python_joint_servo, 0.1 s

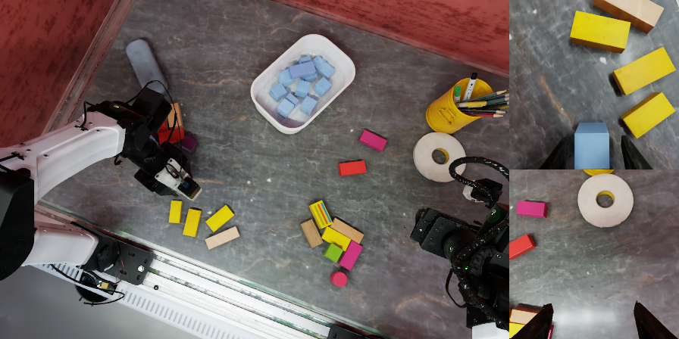R joints -1 68 48 -39 0 0, 294 -311 143, 51 -2 -86, -2 -100 1, 72. L joints -4 91 44 -49 28 103, 200 209 35, -15 -45 -88, -96 30 1, 46. Camera 125 13 786, 21 7 -97, 35 -94 1
right.servo_j([-0.018, 1.187, 0.832, -0.679, -0.007, 0.005])
right.gripper.move(0.072)
left.servo_j([-0.078, 1.594, 0.763, -0.861, 0.487, 1.804])
left.gripper.move(0.046)

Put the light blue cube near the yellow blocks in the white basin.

left.servo_j([-0.080, 1.619, 0.762, -0.838, 0.485, 1.800])
